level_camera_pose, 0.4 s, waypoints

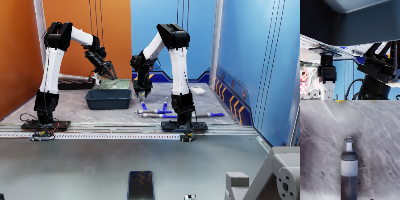R -46 444 1301, -8 92 39, 98 0 19, 41. L -195 330 1268, 70 63 -33, 42 1 91, 24. Camera 491, 0 34 94, 100 0 0
R489611575492592539598500519041 L451582567570563467542501591024

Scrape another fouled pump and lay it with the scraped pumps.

R489618575494593537598499519042 L451582567570563467542501591000
